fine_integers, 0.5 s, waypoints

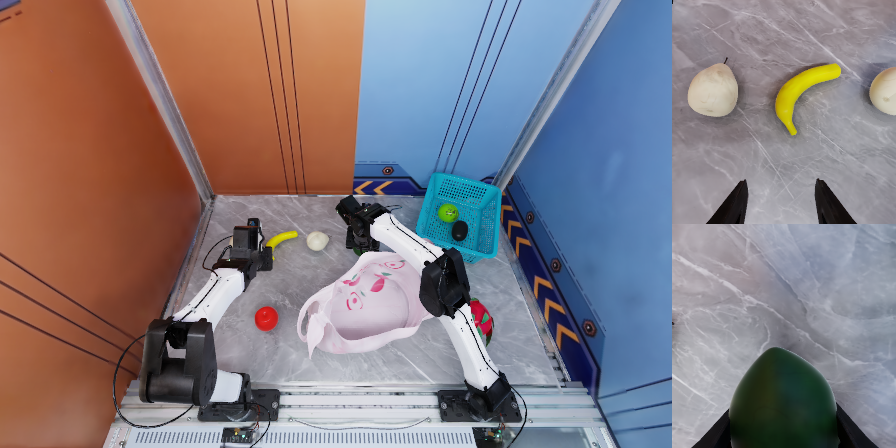R 456 -30 85, 36 -9 -93, -14 -99 4, 61. L 383 293 127, 67 3 -74, 3 -100 -1, 50. Camera -124 66 905, 63 -1 -78, 0 -100 1
45555,-2952,8483,30127,-2053,5763,6089,38298,29350,12675,-29149,-382,-11156,4956

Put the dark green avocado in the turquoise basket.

47085,-10601,15038,30430,-1607,6255,5470,38292,29363,12669,-29128,-445,-11236,5090
